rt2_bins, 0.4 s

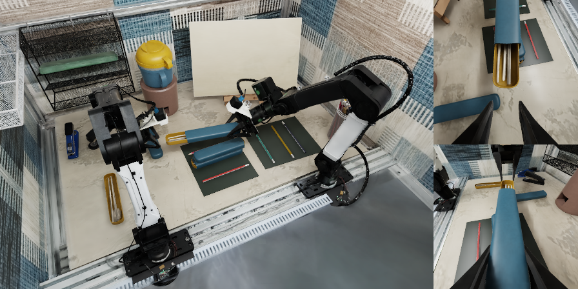R 262 -53 122, 18 87 -47, 98 -21 -1, 47. L 320 198 122, -13 -61 -78, -97 23 -1, 40. Camera -382 294 851, 61 -28 -74, -42 -91 0

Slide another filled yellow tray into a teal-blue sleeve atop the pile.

0 128 128 128 128 128 128 252 128 128 128 127 129 129 234
